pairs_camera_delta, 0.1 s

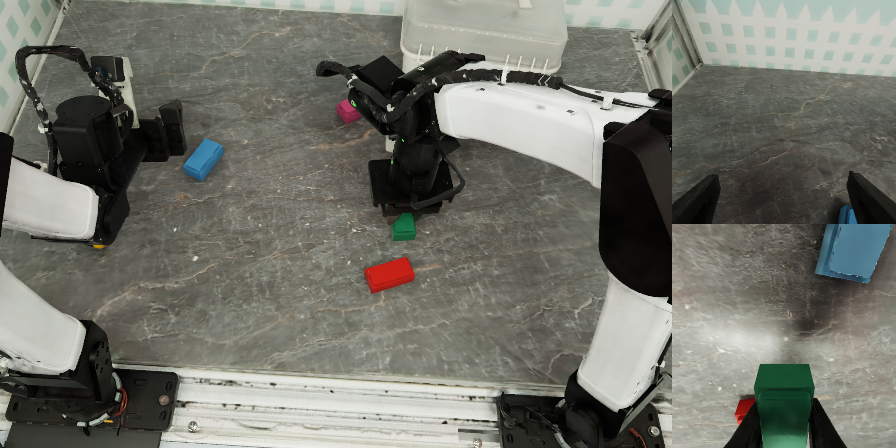R 93 -13 748, -2 50 86, 100 -6 6, 30. L -281 -168 784, 2 -66 75, 100 0 -3, 92. Camera 700, 3 -50 -87

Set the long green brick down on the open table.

R: position x=-44 y=-24 z=+8 rotation rx=+0.9 ry=-14.4 rz=-23.8 grip=-30
